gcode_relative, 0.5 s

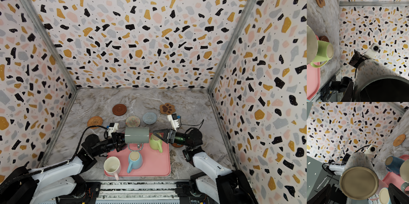R 204 -87 249, 19 98 11, 50 0 -87, 91. L 203 41 206, 40 -92 -2, 1 -1 100, 10. Camera -137 -56 886, 65 -2 -76, -1 -100 2

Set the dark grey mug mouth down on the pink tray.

T1 G91 G1 X0.3 Y-0.1 Z-0.2 A0.0 B0.1 C-0.1 S92.0
T2 G91 G1 X0.4 Y-0.8 Z-0.1 A-0.2 B-0.1 C0.0 S0.0
